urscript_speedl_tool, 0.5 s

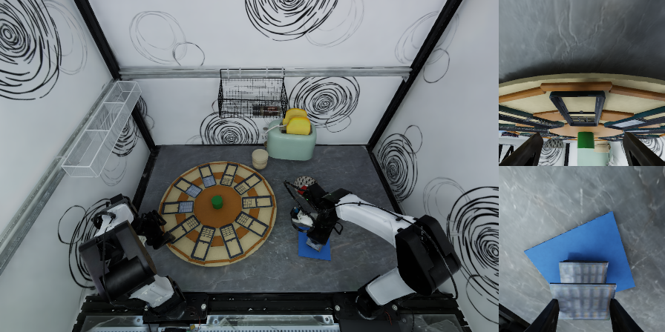R 248 818 344, 0 100 0, 54 0 84, 51. L -308 811 361, 40 88 27, -60 3 80, 74. Camera 885, 0 77 64, 100 0 0

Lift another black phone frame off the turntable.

speedl(in_tool([0.000, 0.000, 0.000, 0.00, 0.00, 0.00]), a=5) # right
rq_move(132) # right
speedl(in_tool([0.009, -0.017, 0.019, -0.04, 0.00, -0.06]), a=5) # left
rq_move(55) # left
